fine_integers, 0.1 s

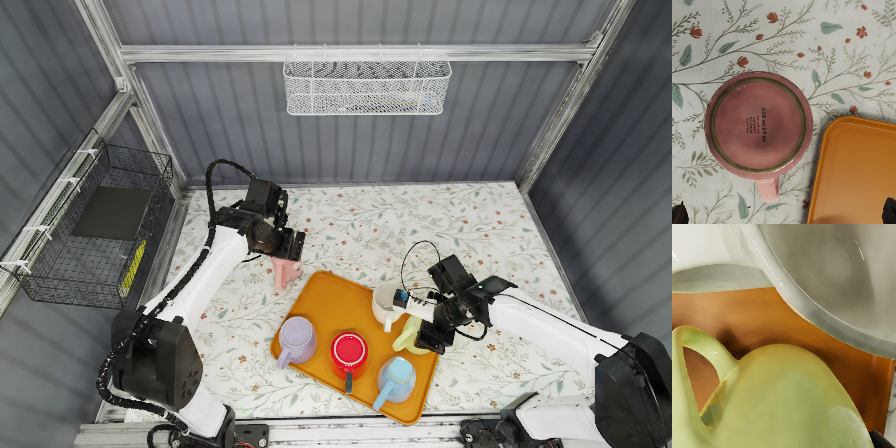R 218 -146 68, 13 32 -94, 92 -39 -1, 77. L 382 189 184, 45 -14 -88, -25 -97 3, 97. Camera -118 60 882, 63 -1 -78, -2 -100 -1
21817,-14592,6810,-24232,-16124,-4266,7707,38244,18938,18427,29449,-3621,7290,9710

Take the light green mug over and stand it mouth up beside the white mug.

21600,-14504,10161,-24093,-16194,-4434,3634,36755,17942,19502,28757,-3331,6536,9740
